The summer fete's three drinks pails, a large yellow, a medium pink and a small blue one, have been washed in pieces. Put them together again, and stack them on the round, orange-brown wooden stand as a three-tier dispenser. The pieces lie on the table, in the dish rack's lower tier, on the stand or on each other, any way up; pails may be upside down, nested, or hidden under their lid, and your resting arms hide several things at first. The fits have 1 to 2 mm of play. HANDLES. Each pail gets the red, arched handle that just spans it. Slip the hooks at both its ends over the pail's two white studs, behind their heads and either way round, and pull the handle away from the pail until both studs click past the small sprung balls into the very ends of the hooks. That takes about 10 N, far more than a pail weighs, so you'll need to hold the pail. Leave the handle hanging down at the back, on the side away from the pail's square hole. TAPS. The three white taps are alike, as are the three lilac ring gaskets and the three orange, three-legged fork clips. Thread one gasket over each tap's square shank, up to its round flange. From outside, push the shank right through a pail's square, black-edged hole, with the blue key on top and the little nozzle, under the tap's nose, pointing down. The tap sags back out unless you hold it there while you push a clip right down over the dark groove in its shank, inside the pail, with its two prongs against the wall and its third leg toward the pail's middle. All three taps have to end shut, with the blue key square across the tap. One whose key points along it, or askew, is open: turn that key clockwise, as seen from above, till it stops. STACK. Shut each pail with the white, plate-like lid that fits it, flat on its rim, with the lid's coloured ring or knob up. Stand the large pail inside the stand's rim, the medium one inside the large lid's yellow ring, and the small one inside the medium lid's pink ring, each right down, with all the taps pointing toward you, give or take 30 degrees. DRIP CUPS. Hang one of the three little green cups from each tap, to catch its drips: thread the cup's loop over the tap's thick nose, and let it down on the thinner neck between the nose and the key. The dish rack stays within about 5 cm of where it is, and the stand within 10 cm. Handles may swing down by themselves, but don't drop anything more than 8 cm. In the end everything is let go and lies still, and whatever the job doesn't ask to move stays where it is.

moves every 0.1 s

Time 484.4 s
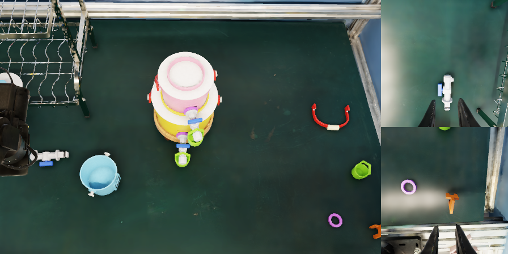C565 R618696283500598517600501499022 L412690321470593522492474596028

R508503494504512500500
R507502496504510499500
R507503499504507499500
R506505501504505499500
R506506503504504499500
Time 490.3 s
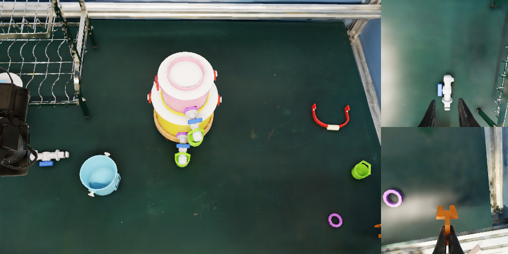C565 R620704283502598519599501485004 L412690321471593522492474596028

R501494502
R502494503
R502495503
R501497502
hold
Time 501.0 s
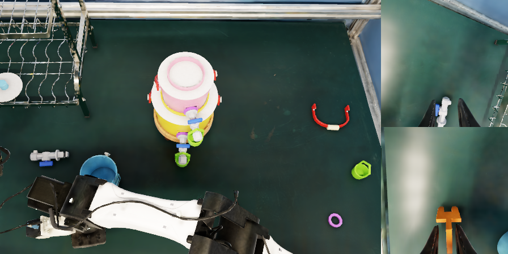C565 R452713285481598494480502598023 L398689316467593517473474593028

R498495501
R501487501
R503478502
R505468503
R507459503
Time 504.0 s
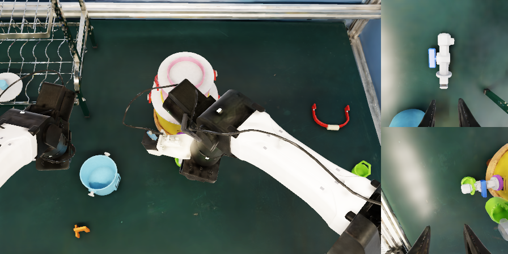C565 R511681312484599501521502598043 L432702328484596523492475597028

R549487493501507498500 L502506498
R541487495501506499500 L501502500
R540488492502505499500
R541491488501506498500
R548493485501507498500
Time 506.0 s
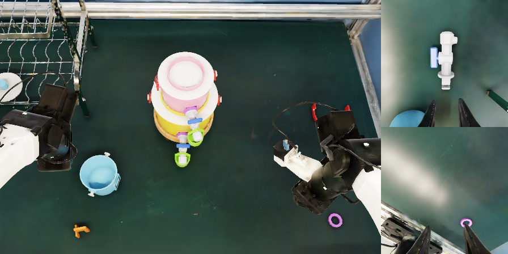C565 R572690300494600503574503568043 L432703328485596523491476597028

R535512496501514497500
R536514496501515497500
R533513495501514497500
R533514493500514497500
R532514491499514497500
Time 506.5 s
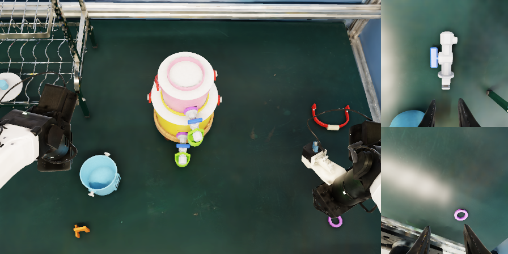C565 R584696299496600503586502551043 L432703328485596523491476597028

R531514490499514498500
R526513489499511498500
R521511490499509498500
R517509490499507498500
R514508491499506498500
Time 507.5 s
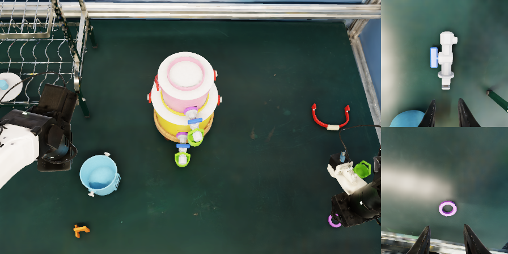C565 R597704294498600501596502529043 L432703328485596523491476597028

R504508495
R504507495
R504504496
R503501497
R502500497
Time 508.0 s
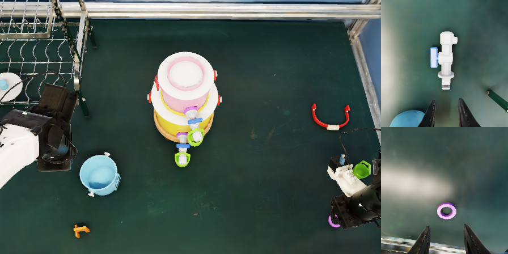C565 R598707294498600501596501528043 L432703328485596523491476597028

R502500496
R501500496
R501499495
R501499496
R500499497
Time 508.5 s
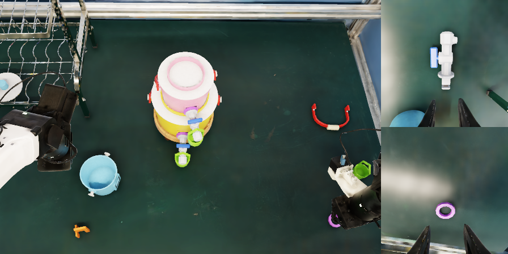C565 R598707294499600501596501528043 L432703328485596523491476597028

R500499497
R499499497
R499499498
R499499499
hold
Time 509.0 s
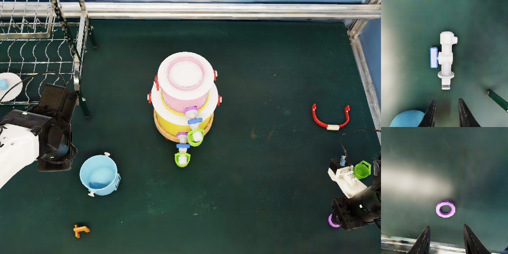C565 R598707293499600500596501529043 L432703328485596523491476597028

hold
hold
hold
R500508500500499500500 L500504501502500500500
R500516499499497500500 L499508502505500500500
R500523499499497500500 L499513502505500500500
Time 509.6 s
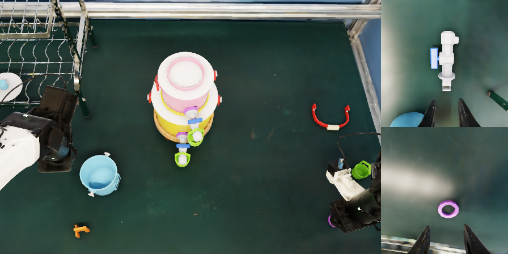C565 R597709291498600498596502530043 L432705327485596523492475597028

R502525502 L498514504505500500500
R504518506 L499506508505500500500
R505515508503499498500 L498506510505500500500
R506514509503499498500 L497509508503500501500
R504513506 L497509505
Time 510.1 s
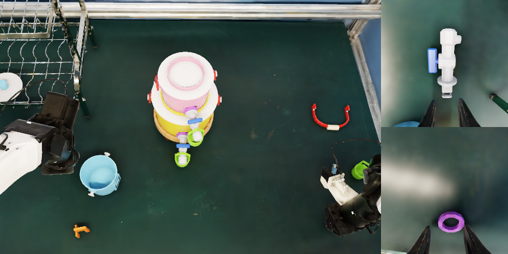C565 R597716291498600498595503531043 L432709329485595527491472596028

R504509506 L497510504
R504505506 L496508504
R503503505 L496508504
R502503503 L495509504
R502503503 L494509504
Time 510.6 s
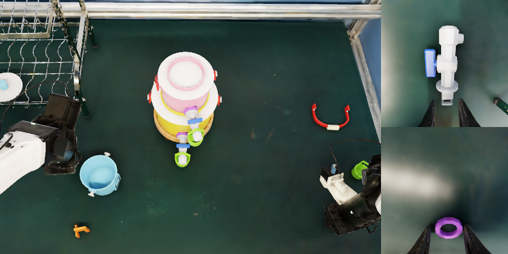C565 R598717292499600499595502531043 L433711330486595527492472596028

R501503502 L494510504
R501502501 L494507503
R501502501 L494504502
R501502501 L494502501
R501502501 L494502501
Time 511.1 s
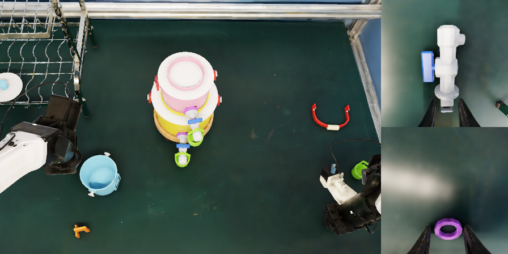C565 R598717292499600499595502532043 L432714330486595527492471595028

R501502501 L495502500
R501502501 L495501500
R501502501 L495501500
R501502501 L496500500
R501502501 L498500501
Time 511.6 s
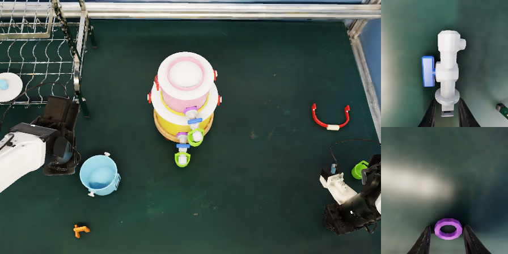C565 R598717292499600499595502532043 L431714330485595527492471595028

R501502501
R501502501
R501502501
R501502501
R501502501
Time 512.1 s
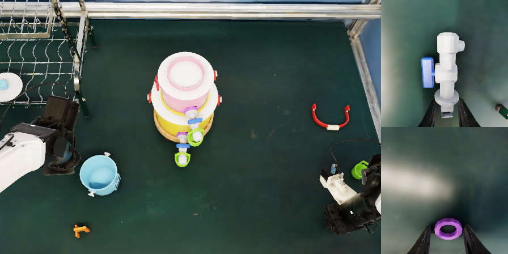C565 R598717292499600499595502532043 L431714330484595528492471595028

R501502501 L500500500500500500472
R501502501 L500500500500500500472
R501502502 L500500500500500500487
R501502502 L500500500500500500487
R501502501 L500500500500500500487
R501502502
R501502502 L500495500
R501502501 L500490499
R501502502 L500490500
R501502502 L501486501
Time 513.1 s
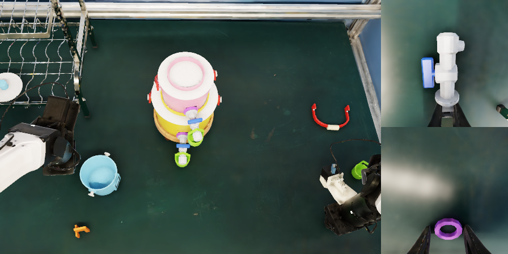C565 R598717292499600499595502532043 L431714330484595527492471595013

R501502501 L501482502
R501502502 L501479503
R501502502 L502478504
R501502501 L502478504503500499490
R501502502 L501479503
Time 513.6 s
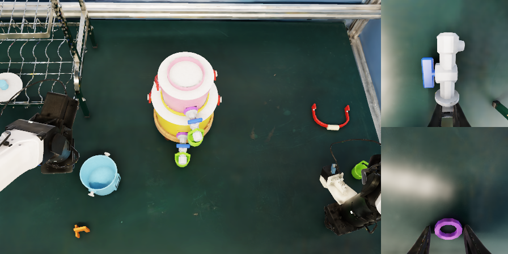C565 R598717292499600499595502532043 L431711330484595526492472596013

R501502502 L501481503
R501502501 L501484503
R501502501 L501486504
R501502501 L501487504
R501502502 L501487504
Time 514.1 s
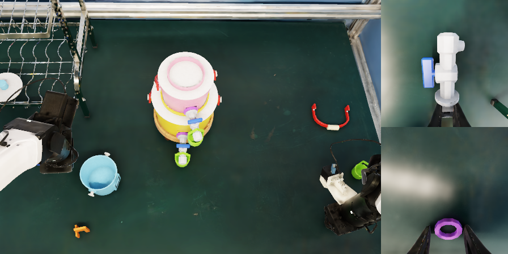C565 R598717292499600499595502532043 L431710329484595526492473596013

R501502502 L502487505503500499490
R501502502 L502489504
R501502502 L501493503
R501502502
R501502502
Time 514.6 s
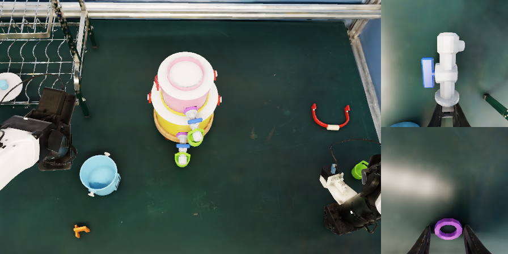C565 R598717292499600499595502532043 L431706330484595528492470595013

R501502501
R501502501
R501502502
R501502502
R501501502
R501501502
R501501502
R500501502
R501501502
R501501502
R501500502
R501501502
R501501502
R501501502
R501501502
R501501502
R501501502
R500501502
R501501502
R501501502
R501501502
R501500502
R500500503
R500500503
R501500503
R501500502
R501500502
R501500503
R501500502
R501500502
R501500502
R501500502
R501500502
R501500502
R501500502
R501500502
R501500502
R501500502
R501500502500500499474
R501500502500500499474
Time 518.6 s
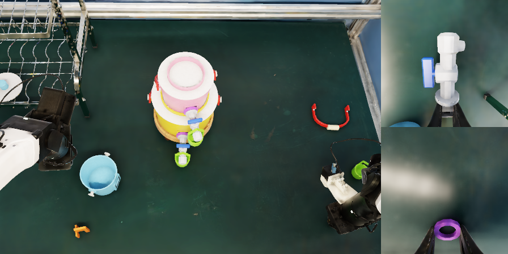C565 R598717292500600499595501532031 L431706330485595528492471595013

R499500501500500501486
R498500500500500501487
R499500500500500501487
R499500500500500501487
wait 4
R499498499
R499496498500500502490
R499485498
R498475498
R500476499
R501482499
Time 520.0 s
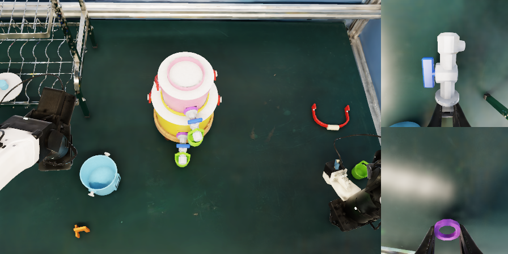C565 R598713293498600499595502532031 L431706330485595528492471595013

R500491496
R500494496
R501494498
R502494499
R502494500
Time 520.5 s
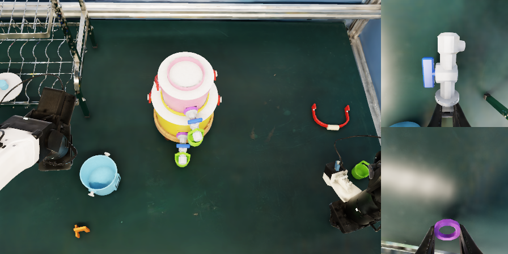C565 R598712292497600498595503532031 L431706330485595528492471595013

R502495501
R502497501
R501499501
hold
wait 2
R486497505499496500490
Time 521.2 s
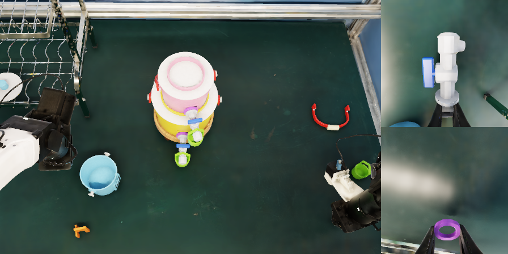C565 R598711292498600499595503532031 L431706330485595528492471595013

R473493509499491500490
R475493508499491500490
R472489503499493499490
R469486500498493498490
R461483500498490497490
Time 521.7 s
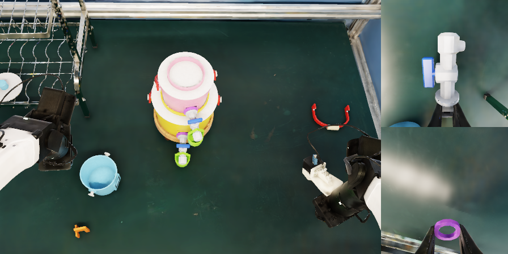C565 R586706295498600499587502549031 L431706330485595528492471595013

R471486498498493497490
R473487494498494496490
R471486492498493496490
R464482492499490495490
R474486493500494496490
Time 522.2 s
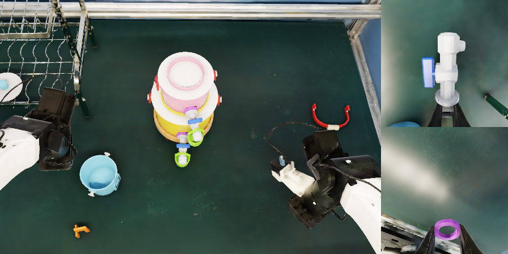C565 R571700294501600499576500564031 L431706330485595528492471595013

R475487494500495496490
R473487494500494496490
R465484496501490497490
R474488498500494497490
R474492499499495497490
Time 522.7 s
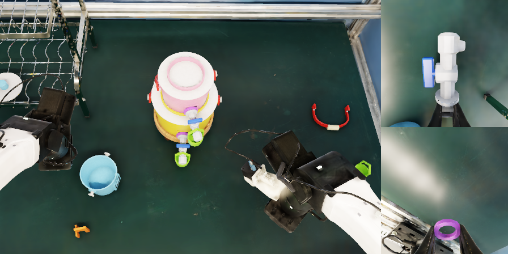C565 R558693293502600501566498575031 L431706330485595528492471595013

R470494500499494497490
R462493501500490498490
R471494502501493498490
R471497503501495499490
R467499504500494499490
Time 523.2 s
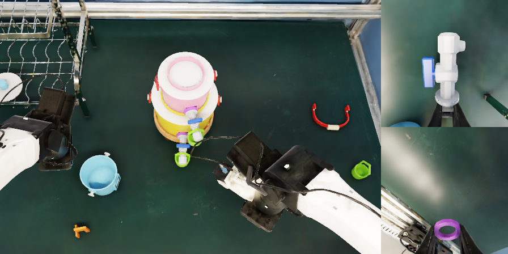C565 R544690293503600501555497584031 L431706330485595528492471595013

R459500505500492499490
R467501505501494499490
R466504505501495500490
R463506506501495501490
R455508508501493502490
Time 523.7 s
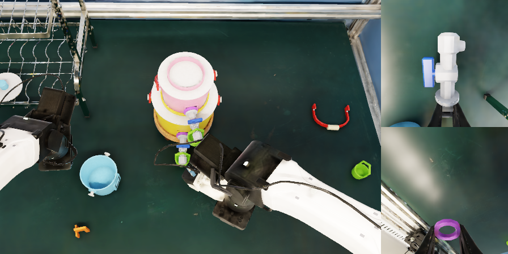C565 R530690293504600500544498590031 L431706330485595528492471595013

R463508508501495502490
R462510506501495502490
R459513505501494502490
R452516504501493503490
R461514504501495503490
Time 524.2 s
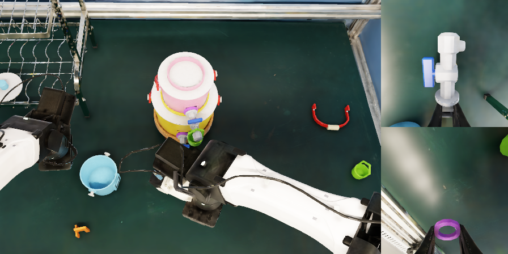C565 R516694294503600500535499594031 L431706330485595528492471595013

R462515502501495503490
R460516501501495503490
R453520498500493503490
R462518498500495502490
R463520496500495502490
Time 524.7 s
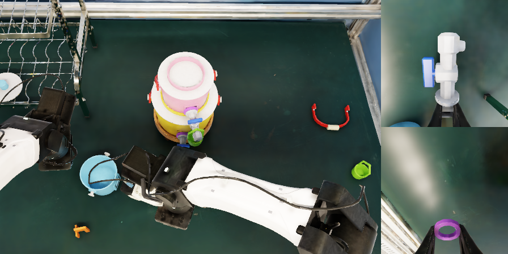C565 R503699294501600500527500596031 L431706330485595528492471595013

R462521494500495503490
R456525492500493503490
R464522493500495502490
R466522492500495502490
R469521493500496502490
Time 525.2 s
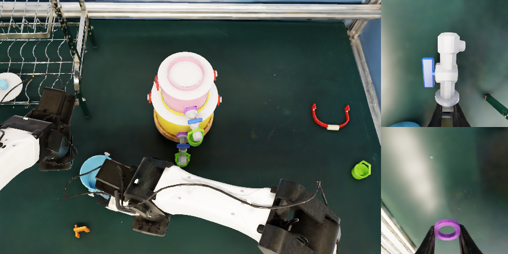C565 R491705291500600499520501598031 L431706330485595528492471595013

R470521492500496502490
R477525493500497502490
R484525494
R488523496
R492520497
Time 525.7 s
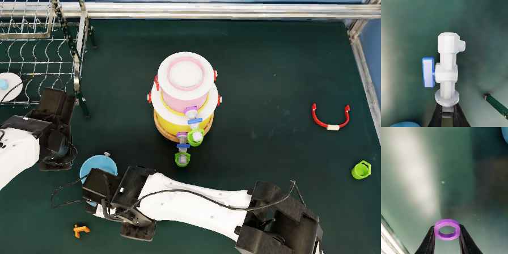C565 R483711289497600499515502599031 L431706330485595528492471595013

R495520496
R497521496
R499523495
R500523495
R501523495
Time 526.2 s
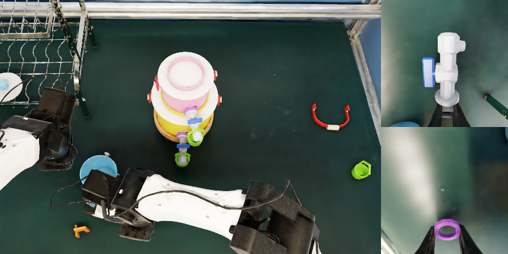C565 R482713289496600499515501599031 L431706330485595528492471595013

R500523495
R501522494
R501520494
R501517494
R501515495
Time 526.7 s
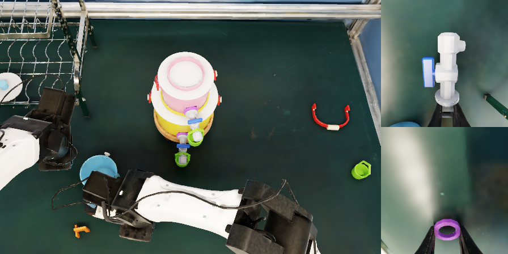C565 R482716289496600499515501599031 L431706330485595528492471595013

R501515494
R502513495
R501509497
R502509496
R503509496
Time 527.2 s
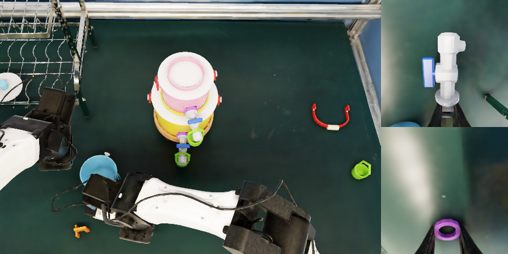C565 R482717289497600500516501599031 L431706330485595528492471595013

R503509496
R503509496
R503509496
R503509496498499498490
R503509496498499498490
R503509496
R503509496
R502507498498500500490 L502496500501505501490
R502505499499501501490 L504491501503511503490
R502506499499501501517 L506487502505518505490
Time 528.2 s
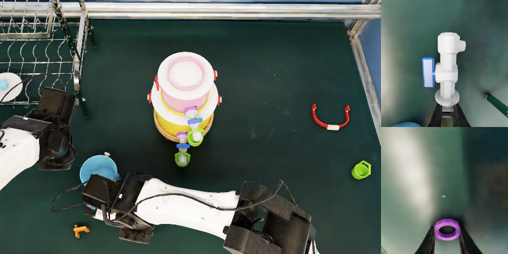C565 R482717289496600500516500599032 L431706331485595529496470595013

R502506499499500500517 L509482503507524506490
R502497499498500500513 L510481502508527508490
R500500500500500500500 L500500500500500500490
L500500500500500500490
hold
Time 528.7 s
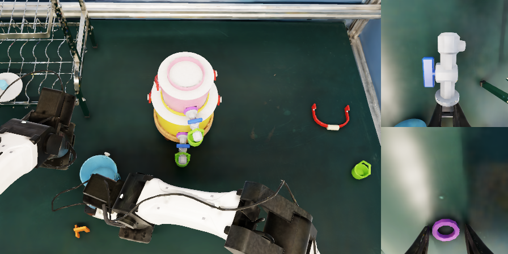C565 R481717290495600501517500599046 L433703332486593534511467594013

L501497499
L501497499
L501497499
R500491500 L501497499
R500482500 L501497499
R500469501500500501500 L503495500502506502490
R500456503499500502500 L506493500503511504490
R498445513498501508487 L508492500503516506490
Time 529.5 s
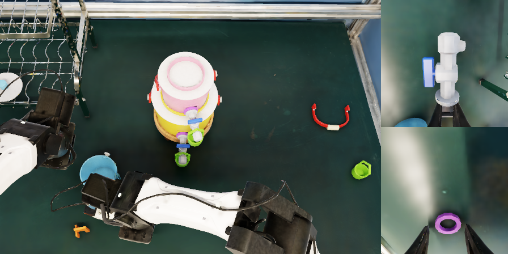C565 R482715289497600500517501599046 L433702332487593535513466593013

R499438521497502513487 L509492500504519507490
R502436525497503515492 L508495499503519508490
R503436530498503519500 L507495499504519509490
R503437530498501521500 L508494500505520510490
R503444526499500521500 L507494501505518510490
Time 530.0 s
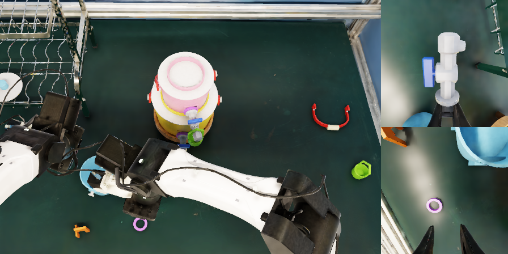C565 R483701297483598494522510597034 L437700332489591541536465587013

R505445527500499522500 L507493502505519510490
R506447528501499524500 L506492502506519511490
R506451525502498522500 L505493501506517510490
R507449526504498523500 L506492501506518511490
R508447526506497525500 L507492502506519511490
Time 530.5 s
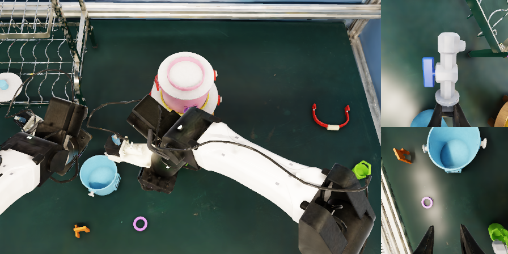C565 R486688308461592491522519596034 L441697332491588547559467573013

R508449523506498523500 L506493502506517511490
R511446525508498524500 L506492502506518511490
R511443524510497525500 L507492502507518512490
R512447521511497523500 L506492502507517511490
R515444521513497523500 L507491502507517511490
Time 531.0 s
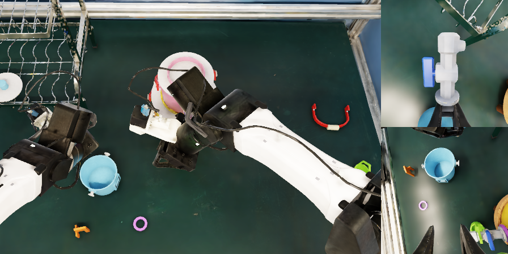C565 R492677317441581494520521596034 L444695331492585553577471557013

R516442520515496523500 L507490503508518512490
R516444518514496522500 L507491503508516511490
R516445516515496521500 L508490502508518512490
R516448513516496519500 L509489502509520513490
R512456508514496515500 L507490502508516511490
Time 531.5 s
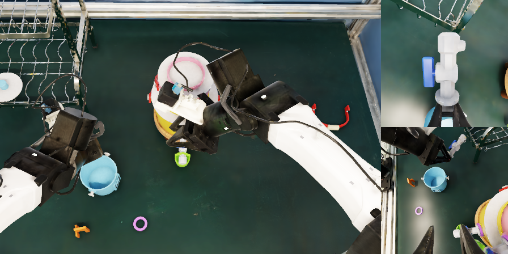C565 R498666324426568500516517597034 L448692330495581559591479537013

R506463504512497511500 L508489502509517512490
R502470501509497508500 L509488502509518513490
R502474500508498506500 L511487501510521515490
R503475500508498506500 L512486501511522516490
R503476501508499505500 L511486501511522516490
